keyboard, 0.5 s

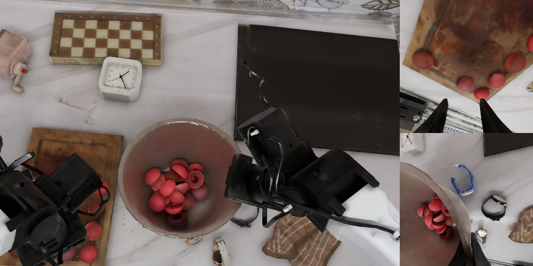R 123 704 240, -27 92 29, 94 32 -15, 8. L -174 787 152, -2 100 0, 85 1 53, 46. Camera 863, 8 90 42, 100 -8 0

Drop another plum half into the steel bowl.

R> x8 L> r1
